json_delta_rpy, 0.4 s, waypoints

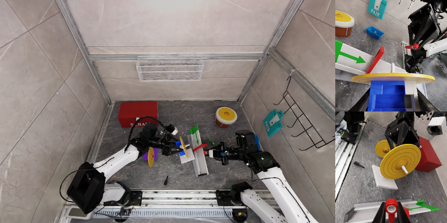R 163 -135 244, 24 84 -49, 91 -2 42, 17. L 210 4 218, -4 -96 -28, -91 -8 41, 56. Camera -116 60 901, 64 0 -77, 0 -100 0

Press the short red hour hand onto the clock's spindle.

{"right": {"position": {"x": 12.4, "y": 36.2, "z": 20.8}, "rotation": {"roll": 7.1, "pitch": -8.6, "yaw": 17.7}, "grip": 0.00}, "left": {"position": {"x": -14.2, "y": -4.3, "z": 12.4}, "rotation": {"roll": -7.6, "pitch": -2.1, "yaw": -14.5}, "grip": 0.17}}
